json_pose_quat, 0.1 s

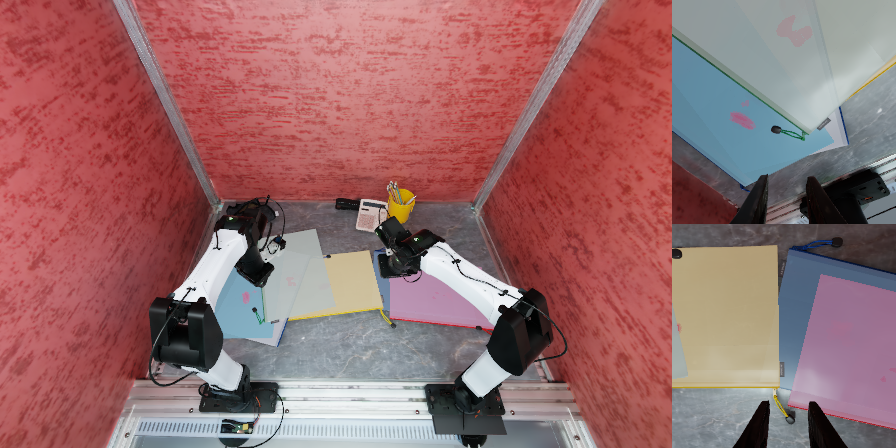R 315 -119 161, 32 4 -95, 12 -99 0, 24. L 273 272 164, -1 0 -100, -58 -82 0, 25. Camera -120 52 904, 64 0 -77, 1 -100 1
{"right": {"position": [0.315, -0.119, 0.161], "rotation": [0.008, -0.985, -0.059, -0.165], "gripper": 0.024}, "left": {"position": [0.273, 0.272, 0.164], "rotation": [0.001, 0.953, -0.304, -0.004], "gripper": 0.025}}

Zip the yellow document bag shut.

{"done": true}
